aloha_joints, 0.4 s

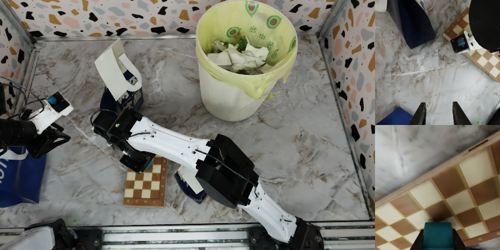R joints 60 136 118 -73 0 4, 223 91 52, -1 -2 -100, 84 -55 0, 29. L joints 10 70 68 -72 26 57, 250 278 212, 33 -40 -86, -76 -65 1, 30. Camera -21 -40 843, 42 0 -91, -2 -100 -1
[0.180, 1.229, 1.185, -1.248, 0.457, 0.987, 0.33, 1.053, 2.371, 2.054, -1.282, -0.001, 0.069, 0.32]

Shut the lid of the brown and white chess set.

[0.180, 1.229, 1.185, -1.248, 0.457, 0.987, 0.33, 1.056, 2.368, 2.019, -1.256, -0.003, 0.072, 0.20]
